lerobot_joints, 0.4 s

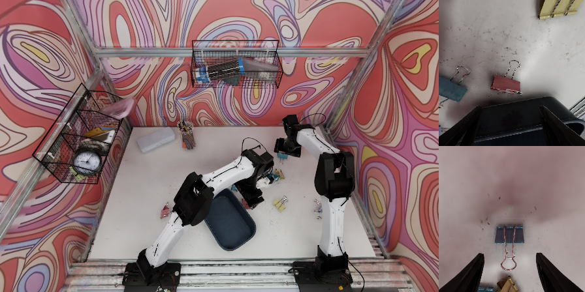R joints 6 130 108 -51 5 21, 510 -266 59, 31 -7 -95, -27 -96 -2, 71. L joints -52 134 120 -79 7 13, 261 -55 65, -12 -3 -99, -89 -44 12, 78. Camera -124 63 884, 64 0 -77, -1 -100 0
{"right_j1.pos": 6.5, "right_j2.pos": 130.0, "right_j3.pos": 107.9, "right_j4.pos": -50.7, "right_j5.pos": 5.2, "right_j6.pos": 21.1, "right_grip.pos": 76, "left_j1.pos": -51.6, "left_j2.pos": 134.4, "left_j3.pos": 120.2, "left_j4.pos": -78.9, "left_j5.pos": 6.6, "left_j6.pos": 13.2, "left_grip.pos": 84}

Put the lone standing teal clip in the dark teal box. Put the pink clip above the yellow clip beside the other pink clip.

{"right_j1.pos": 7.0, "right_j2.pos": 131.1, "right_j3.pos": 107.6, "right_j4.pos": -49.0, "right_j5.pos": 6.7, "right_j6.pos": 21.7, "right_grip.pos": 77, "left_j1.pos": -51.9, "left_j2.pos": 135.1, "left_j3.pos": 118.9, "left_j4.pos": -75.3, "left_j5.pos": 3.6, "left_j6.pos": 12.7, "left_grip.pos": 83}
